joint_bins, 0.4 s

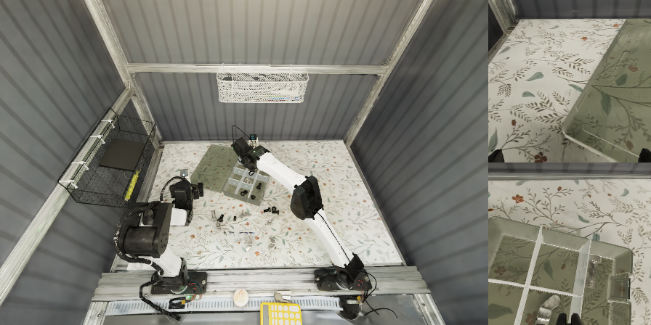R joints 40 148 143 -56 39 35, 522 -4 120, 69 -24 -69, -17 -97 17, 4. L joints -2 93 25 43 -13 0, 399 327 81, 89 19 -42, 16 -98 -9, 94. Camera -129 71 877, 63 -1 -77, -2 -100 0

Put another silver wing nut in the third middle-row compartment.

128 129 130 127 129 129 0 128 128 128 128 128 128 255
